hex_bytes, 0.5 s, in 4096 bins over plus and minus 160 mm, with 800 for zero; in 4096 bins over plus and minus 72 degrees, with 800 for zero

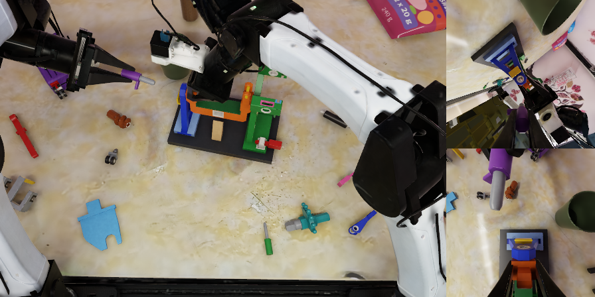R -56 582 380, -51 86 8, 21 3 98, 28. L -180 543 390, 88 47 -1, 32 -59 74, 16. Camera 712, -1 91 41, 100 1 0

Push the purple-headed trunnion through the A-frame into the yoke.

800800800800800800FFF97782C9D98C87E950CFFF
